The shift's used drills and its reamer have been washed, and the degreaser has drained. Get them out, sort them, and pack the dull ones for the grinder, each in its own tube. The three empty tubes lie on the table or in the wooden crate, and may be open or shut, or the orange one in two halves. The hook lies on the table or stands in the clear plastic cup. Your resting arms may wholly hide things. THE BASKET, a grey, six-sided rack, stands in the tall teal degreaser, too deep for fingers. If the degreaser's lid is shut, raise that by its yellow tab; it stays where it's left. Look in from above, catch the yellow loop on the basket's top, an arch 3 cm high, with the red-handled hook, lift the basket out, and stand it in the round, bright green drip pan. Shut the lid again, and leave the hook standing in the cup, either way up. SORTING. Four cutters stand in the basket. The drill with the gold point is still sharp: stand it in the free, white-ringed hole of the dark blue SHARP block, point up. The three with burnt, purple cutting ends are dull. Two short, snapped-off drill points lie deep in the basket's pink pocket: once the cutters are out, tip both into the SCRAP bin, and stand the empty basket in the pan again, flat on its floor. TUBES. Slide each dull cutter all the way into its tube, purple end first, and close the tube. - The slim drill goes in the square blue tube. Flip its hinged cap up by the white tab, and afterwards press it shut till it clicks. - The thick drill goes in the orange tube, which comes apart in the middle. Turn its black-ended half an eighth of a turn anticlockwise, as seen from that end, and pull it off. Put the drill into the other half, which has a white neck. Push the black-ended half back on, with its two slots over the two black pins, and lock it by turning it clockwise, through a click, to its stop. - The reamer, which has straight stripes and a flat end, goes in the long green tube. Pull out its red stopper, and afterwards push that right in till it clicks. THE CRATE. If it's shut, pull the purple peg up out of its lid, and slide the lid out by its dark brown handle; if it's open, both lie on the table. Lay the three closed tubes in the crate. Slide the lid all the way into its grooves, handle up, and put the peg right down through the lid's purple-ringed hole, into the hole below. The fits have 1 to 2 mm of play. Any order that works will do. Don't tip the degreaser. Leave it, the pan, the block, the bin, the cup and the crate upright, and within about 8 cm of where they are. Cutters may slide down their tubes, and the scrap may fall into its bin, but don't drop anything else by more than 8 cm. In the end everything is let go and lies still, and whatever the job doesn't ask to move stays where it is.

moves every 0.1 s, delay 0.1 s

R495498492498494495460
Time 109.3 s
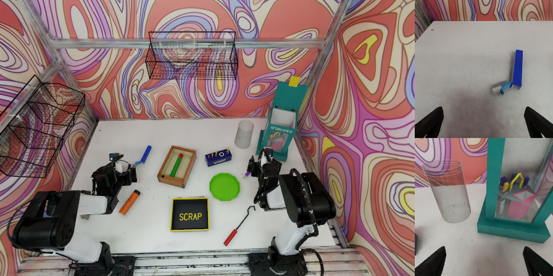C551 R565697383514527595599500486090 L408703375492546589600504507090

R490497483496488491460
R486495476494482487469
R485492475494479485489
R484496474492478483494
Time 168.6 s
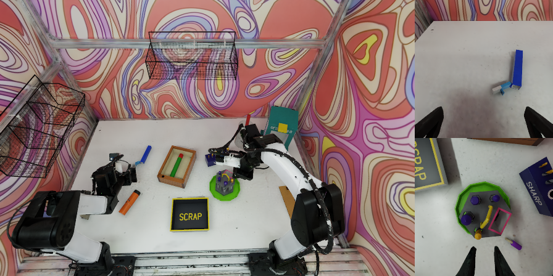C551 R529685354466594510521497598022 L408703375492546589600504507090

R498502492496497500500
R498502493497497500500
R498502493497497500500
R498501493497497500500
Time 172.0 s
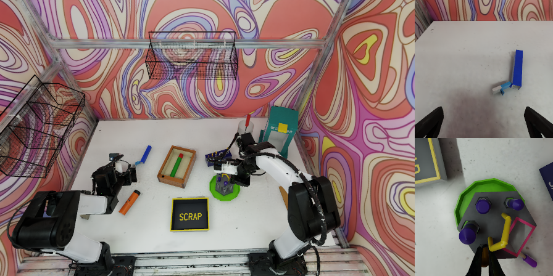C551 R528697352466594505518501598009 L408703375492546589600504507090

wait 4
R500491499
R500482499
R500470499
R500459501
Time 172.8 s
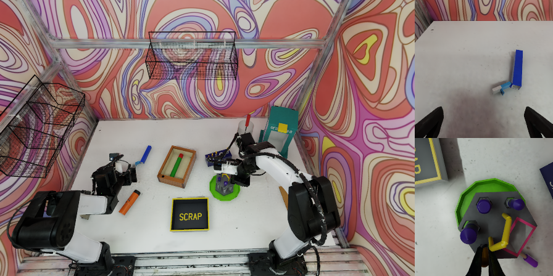C551 R527695352467594504518502598009 L408703375492546589600504507090

R501452501
R501450500
R501449499
R501448498
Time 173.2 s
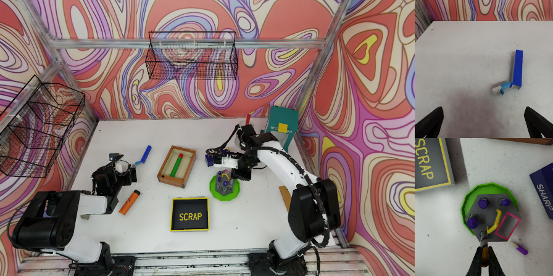C551 R527682353467594505518501598009 L408703375492546589600504507090

R502448510502504501492
R502448521501509500492
R503461533499513500492
R504478537497515499492
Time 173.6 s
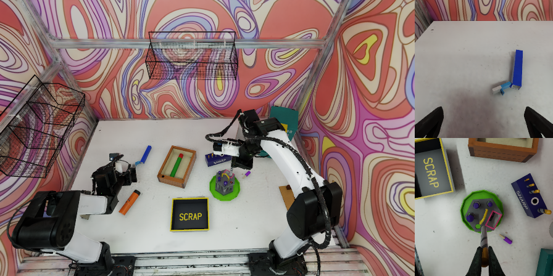C551 R525667360465593511521497598009 L408703375492546589600504507090

R507491536495516499492
R507499538496515498492
R505503542499514498492
R503505538500512498492
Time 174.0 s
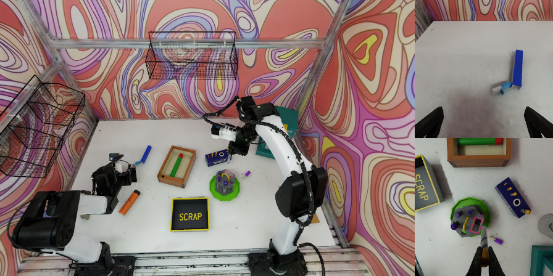C551 R524667372467594510534502594009 L408703375492546589600504507090

R501512538500509498492
R500515540502507499492
R498519542503506499492
R498521541503505499492
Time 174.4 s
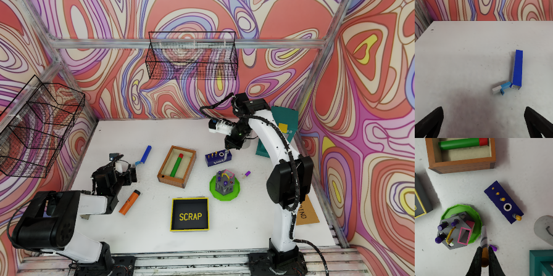C551 R522673380468594509538504592009 L408703375492546589600504507090

R498518538504504499492
R499514534505504499492
R501508527505503499492
R502505524505503499492
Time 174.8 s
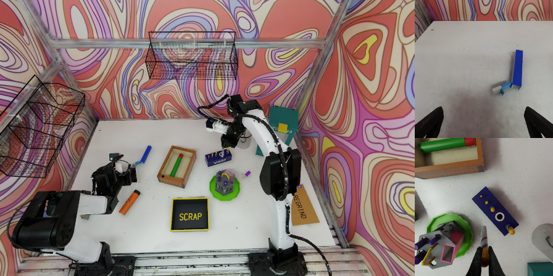C551 R519681388468594509540504591009 L408703375492546589600504507090

R502504522505502499492
R503505520504502499492
R503505519504502499492
R503504518504502499492
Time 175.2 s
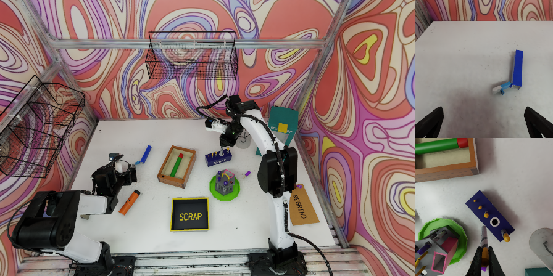C551 R519684391468594510540504591009 L408703375492546589600504507090

R503503518504502499492
R503503518504502499492
R504502517504502499492
R505501515504502499492
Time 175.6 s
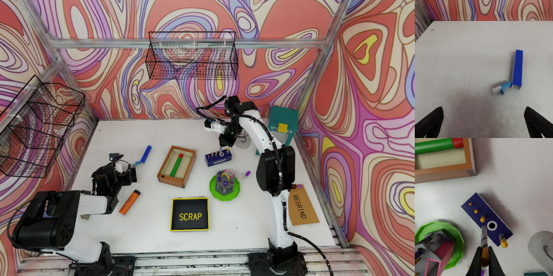C551 R518686393468594511540503591009 L408703375492546589600504507090

R505499513503502499492
R505497512503502499492
R505497511503502499492
R506498510503502499492
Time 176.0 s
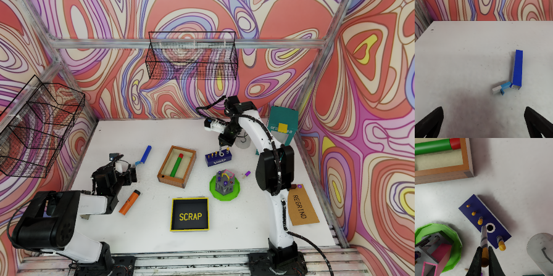C551 R518686394468594511540503591009 L408703375492546589600504507090

R506498509503502499492
R506498509502502499492
R505498507
R504499505
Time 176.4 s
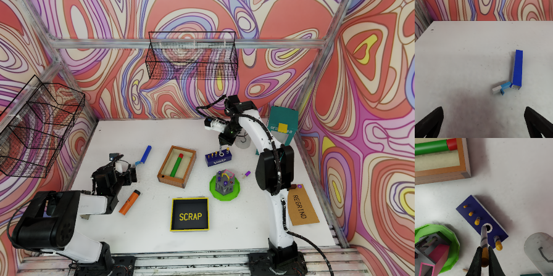C551 R518685396468594514541500591009 L408703375492546589600504507090

R503501500
R501501498
R500501498
R500501498
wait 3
R500501498
hold
R501503498
R502506498
R502508498
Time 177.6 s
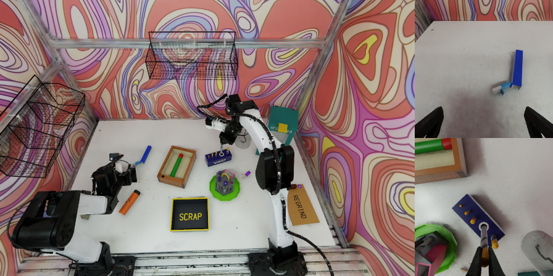C551 R519687395469594513542502591009 L408703375492546589600504507090

R501502501
R500496504504500501492
R500494504504500501492
R500494504504500501492
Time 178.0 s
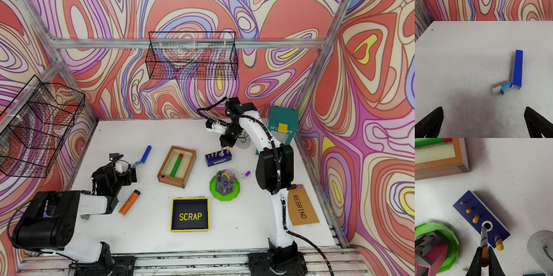C551 R520689394470595511542503591009 L408703375492546589600504507090

R500494504504500501492
R500494504504500501492
R500494504504500501492
R500494504503500501492
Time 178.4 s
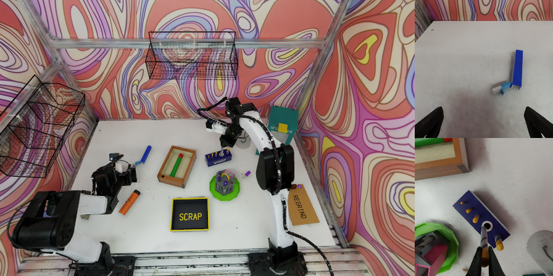C551 R520689395469594512542502591009 L408703375492546589600504507090

R500494503
R500494501
R500495499
R499495498
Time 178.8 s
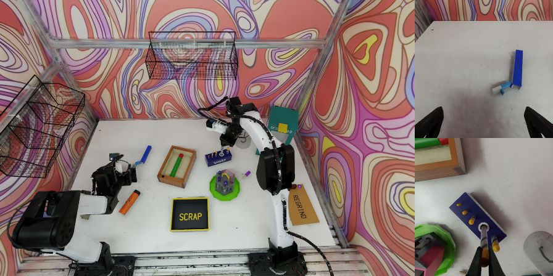C551 R520689396469594514543501590009 L408703375492546589600504507090

R499495499
R499495499
R499495499
R500496499
R500498498
R500499499
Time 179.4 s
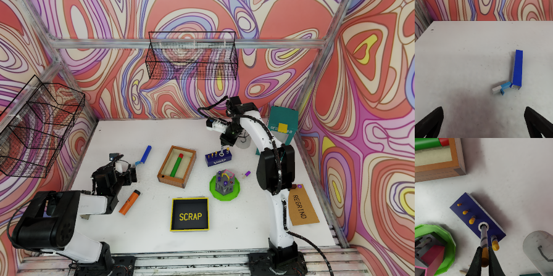C551 R520688396469594514543501590009 L408703375492546589600504507090

R499499499
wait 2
R499500500501500501492
R499499499502500502492
hold
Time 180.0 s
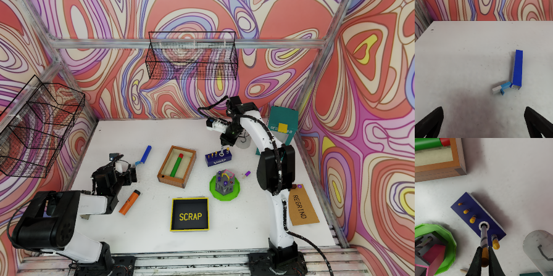C551 R520687396469594515543500590009 L408703375492546589600504507090

R499502500
R498504502
R499506501
R500506500
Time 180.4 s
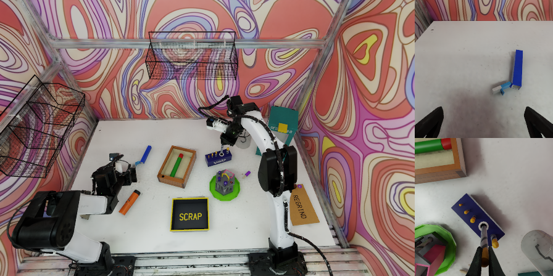C551 R520686396467593516542499591009 L408703375492546589600504507090

R500505499
R500503500
R500502500
R501502500
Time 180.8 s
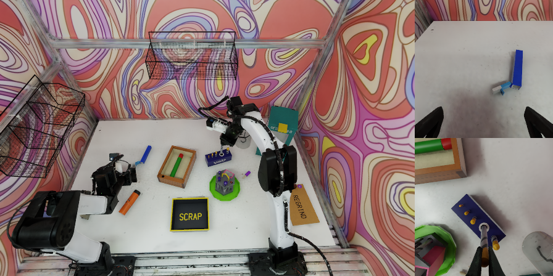C551 R520687396467593516542499591009 L408703375492546589600504507090

R501502500
R501502500
R501502500
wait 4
R500505499
R500507499
R501510499
R501510500
R500509502
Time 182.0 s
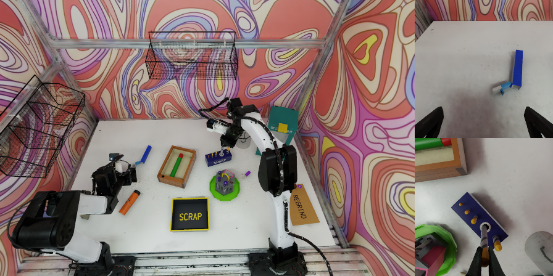C551 R520689395467593515543500590009 L408703375492546589600504507090

R500509501
R499505500
hold
hold
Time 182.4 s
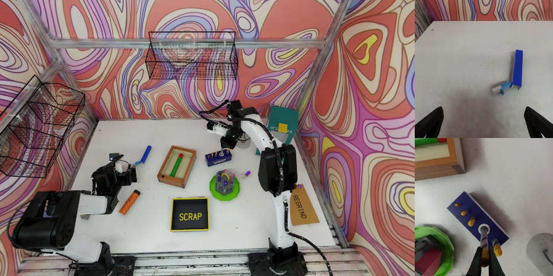C551 R520692395467593515543500590009 L408703375492546589600504507090

hold
R500498499
R500498499
R500497499
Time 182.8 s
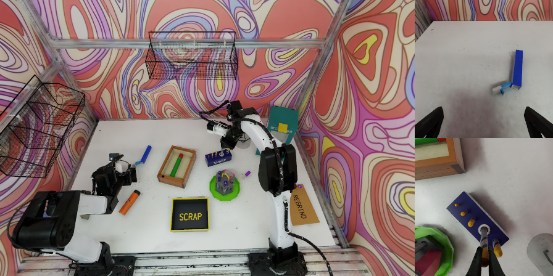C551 R520692395467593515543501590009 L408703375492546589600504507090

R500496499
R500496499
R500496499
R500496499
R500496499
R500497500
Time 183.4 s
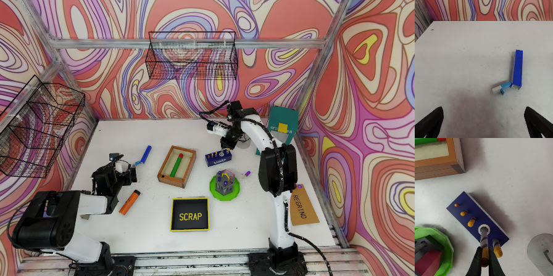C551 R520692395467593516543500590009 L408703375492546589600504507090

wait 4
R500503500
R499506500
R499508500
R499511500
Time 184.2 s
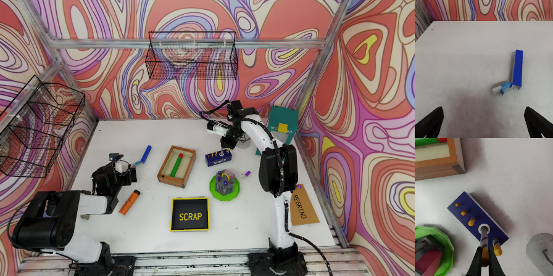C551 R520692395467593516543500590009 L408703375492546589600504507090

R500512500500500499492
R500512500
R500508500
R500506500
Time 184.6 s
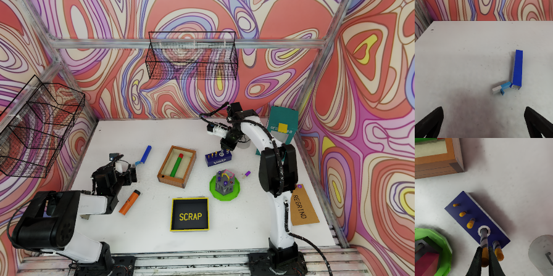C551 R520694395467593516543500590009 L408703375492546589600504507090

R501504500
R501504501
R501504501
R501504500
R501504500
R501504500
R501503501
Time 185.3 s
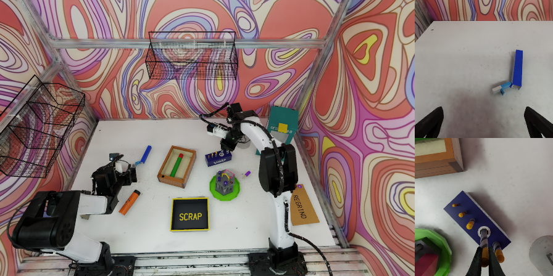C551 R520695395467593516543500590009 L408703375492546589600504507090

R501502500
R501501501
R501501500
R502501501
R502501501
hold
R501501500499500499514 L514496501495502500460
R500501500499500499514 L529492502489505500460
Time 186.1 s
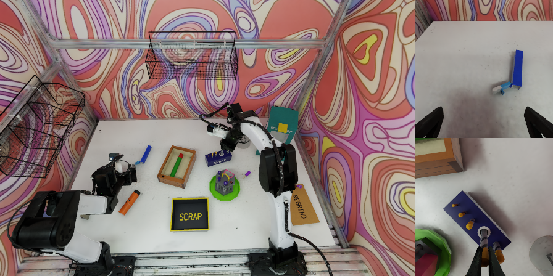C551 R520695395467593516543500590010 L409703375492547588600504507072

R500501500499500499512 L535488504487506501460
R502489499 L537487503485505501479
R505478498 L534496497480504501488
R506475496 L531503493478503501500
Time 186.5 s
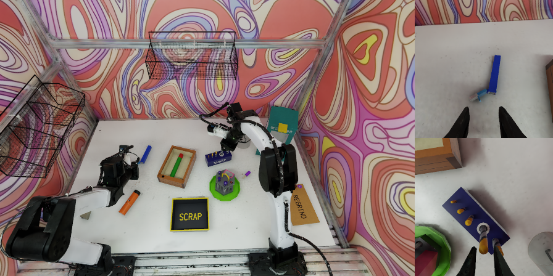C551 R521692395469594516543499590021 L424696379501556583600505495031

R504482495 L532503492477503502500
R504489495 L534504492477503502500
R502492496 L531508492478503502500
R501492499 L531513491477503503500
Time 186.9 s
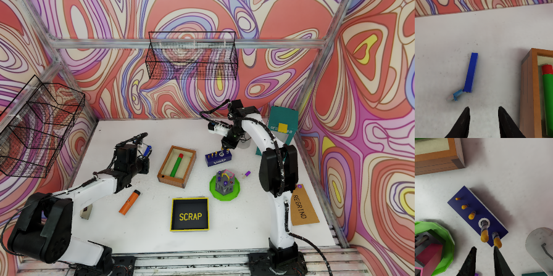C551 R522691394470594514543500590021 L436692380506567574599504488030

R500491500 L532516490476503503500
R500491501502500502500 L530514491478503503500
R500492501502500502500 L532513491479504503500
R499492500502500502500 L530514490479504503500
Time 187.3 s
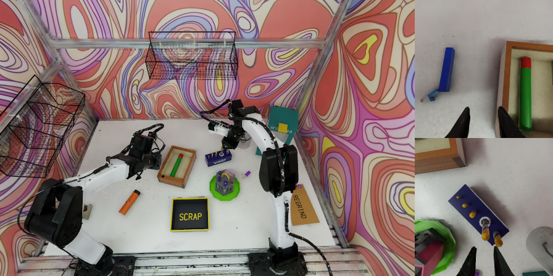C551 R523690394470594514543500590021 L447694381508579561598504482030

R499493500 L531514490479504502500
R498495500 L520512489483503502500
R498499500 L515512488485502502500
R499502500 L513511489486502502500
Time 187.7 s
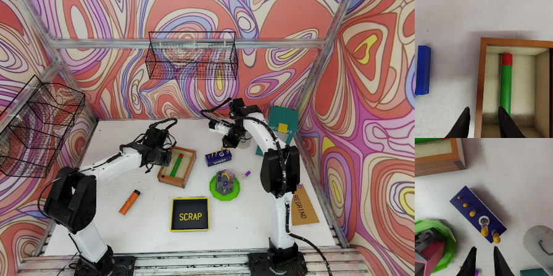C551 R523688394469594516543499590021 L456696381509587548597503476030

R499503500 L515510492488502501500
R499503500 L515509492489502501500
R500503500 L512508491490501501500
R500503500 L510507492491501501500
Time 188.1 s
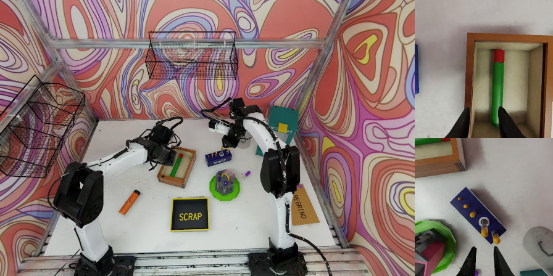C551 R522688394468593516543499590021 L460697381510590542597502474030

R500504499 L509507493491501501500
R500504499 L509507493491501501500
R500503499 L509507494491501501500
L507507493493501501500
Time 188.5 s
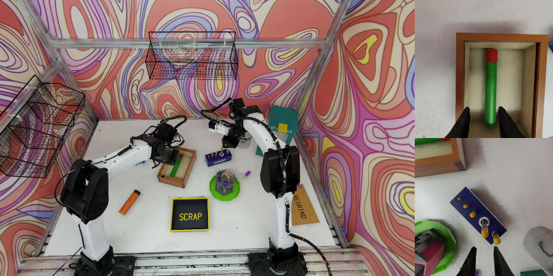C551 R522688394468594516543499590021 L463697381510592538596501472030

L503507492494500501500
L501506492495500501500
L500506493495499501500
L501505494496499501500
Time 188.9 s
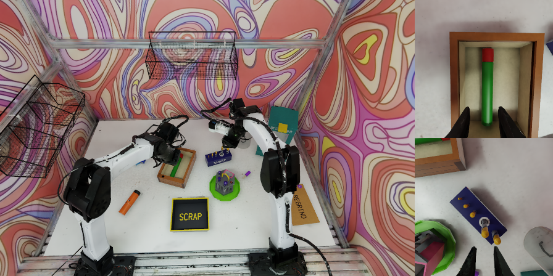C551 R522688394468594516543499590021 L464697381511593536596500472030

L501505494496499501500
L501504495496500501500
L501503497
hold
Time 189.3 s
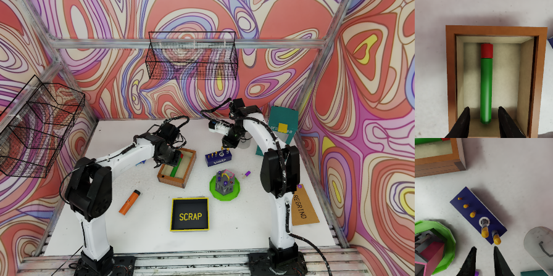C551 R522688394468594516543499590021 L464699379510594533596500472030

hold
hold
hold
hold
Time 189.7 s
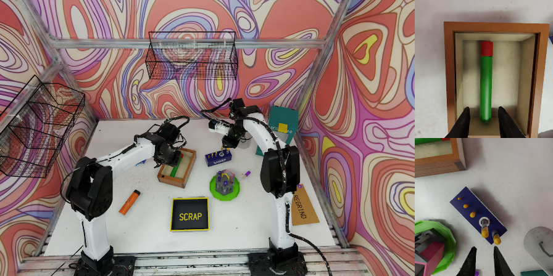C551 R522688394468594516543499590021 L464699379510594533596500472030

hold
L502511500
L504523500501501500500
L503523500
L501528498
L500525499
L500523500
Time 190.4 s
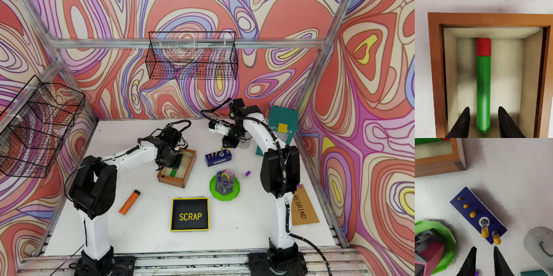C551 R522688394468594516543499590021 L465705379510594532596500471030

L500518500
L499516500
L499515500
L499516499
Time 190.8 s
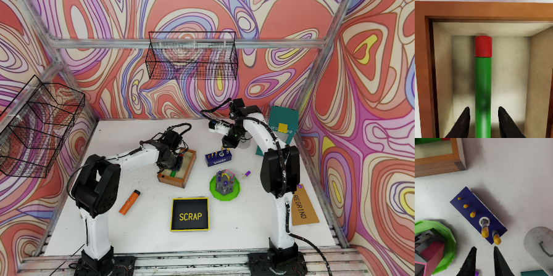C551 R522688394468594516543499590021 L465709379510594533596500471030

L498517498
L498516497
L498515497
L498514497
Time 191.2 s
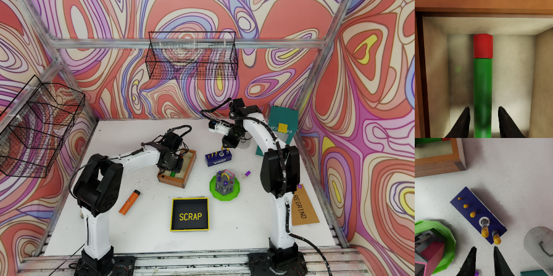C551 R522688394468594516543499590021 L465713380510594533596500471030

L498512497
L497510497
L497508497
L497507496
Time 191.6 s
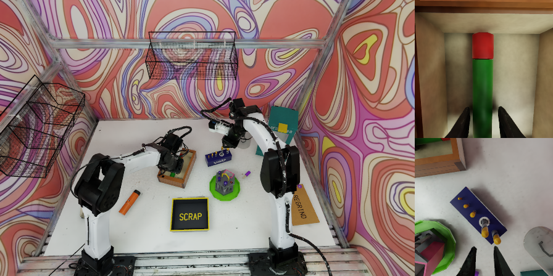C551 R522688394468594516543499590021 L466714380510594534596500471030

L497507496
L497507496
L497506496499500501469
L498504498499500500469
